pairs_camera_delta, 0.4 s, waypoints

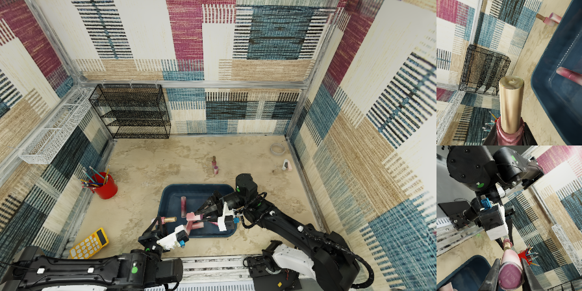R -63 237 643, -92 31 -25, -25 -94 -24, 24. L -210 275 686, -3 -59 81, 33 76 57, 24. Camera 911, 2 -66 -75

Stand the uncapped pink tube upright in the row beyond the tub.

R: position x=+34 y=-19 z=+43 rotation rx=-14.1 ry=+16.6 rz=+10.3 grip=-24 | L: position x=+8 y=-43 z=+43 rotation rx=-11.7 ry=+12.4 rz=-4.0 grip=-24
